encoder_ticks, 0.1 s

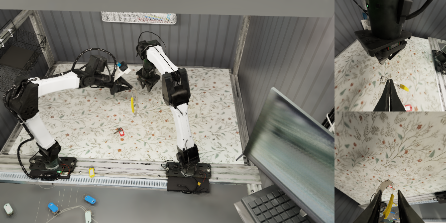R joints 29 116 117 -85 -7 61, 346 -90 177, 3 15 -99, -51 -85 -15, 34. L joints -36 87 65 -13 31 18, 306 -17 217, 27 -82 -50, -95 -32 3, 2. Camera -612 -248 1045, 68 4 -73, 6 -100 0
2374,3372,3377,1086,1973,2739,34,1642,3041,2789,1900,2404,2258,2

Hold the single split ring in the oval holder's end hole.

2371,3373,3388,1079,1970,2736,34,1642,3041,2790,1898,2400,2257,0
